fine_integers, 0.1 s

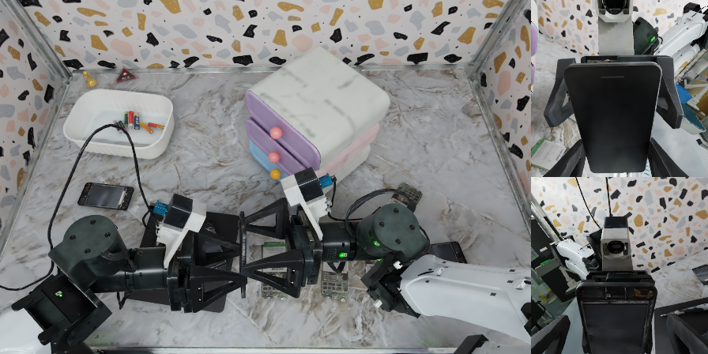R 161 28 236, -10 99 12, 85 15 -50, 88. L 141 48 210, 11 -99 -11, -86 -15 50, 57. Camera 7 -5 697, 50 3 -87, 3 -100 -2
16091,2806,23610,-12605,-8129,-7680,8812,14105,4778,20993,15697,-7992,8572,5655

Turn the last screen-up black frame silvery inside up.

16091,2806,23612,-12576,-8161,-7690,8496,14105,4778,20993,15697,-7992,8572,1558
